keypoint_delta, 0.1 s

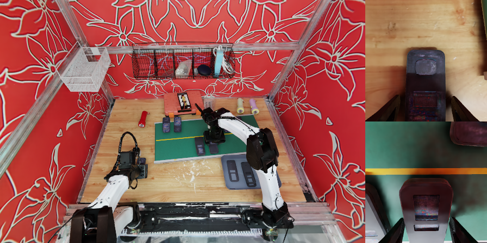R 155 820 469, 1 100 -3, 100 -1 9, 61. L -249 850 331, 0 89 47, 100 0 -1, 67. Camera 864, -2 79 61, 100 2 0

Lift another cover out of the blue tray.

R499497499497500501506499502 L500501499505500499496501499
